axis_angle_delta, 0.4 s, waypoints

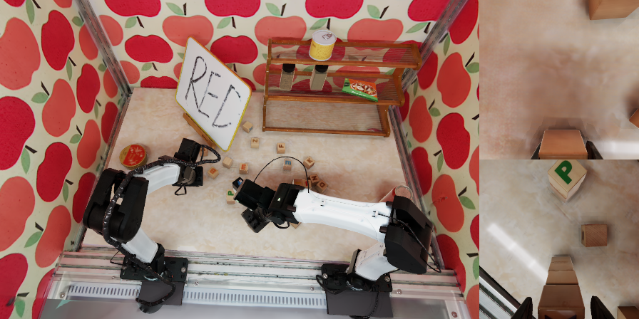R 152 4 112, 24 24 -94, 70 -72 0, 48. L 309 231 20, 34 2 -94, 5 -100 0, 30. Camera -149 27 955, 50 3 -86, 5 -100 -1

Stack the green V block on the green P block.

right position: -0.3 -0.6 1.0; rotation: -0.94 0.35 -0.05 2.2; gripper: 6.8
left position: -0.6 0.1 0.7; rotation: 0.29 0.93 -0.24 1.6; gripper: 1.7
